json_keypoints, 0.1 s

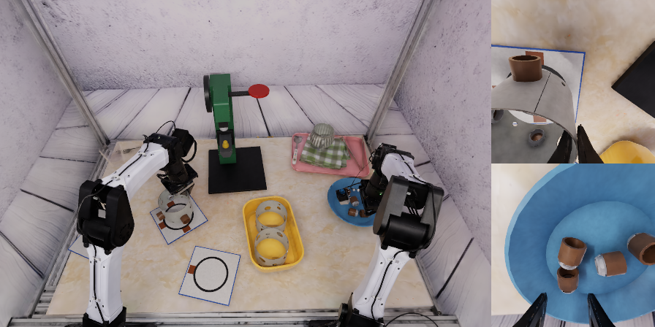R 361 -449 60, 0 -3 -100, 100 -5 0, 39. L 416 156 99, 8 -7 -99, 63 -77 10, 4. Camera -133 -49 875, 65 0 -76, -2 -100 -2
{"right": {"points": [361.2, -445.7, 180.1, 331.8, -447.2, 60.1, 390.8, -450.2, 60.2]}, "left": {"points": [407.0, 164.4, 218.6, 423.7, 146.7, 100.5, 408.5, 165.2, 98.0]}}

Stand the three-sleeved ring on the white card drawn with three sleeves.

{"right": {"points": [361.1, -445.6, 180.1, 331.3, -447.0, 60.1, 390.9, -450.1, 60.2]}, "left": {"points": [406.2, 166.4, 191.7, 420.3, 150.5, 73.2, 407.8, 166.0, 71.3]}}
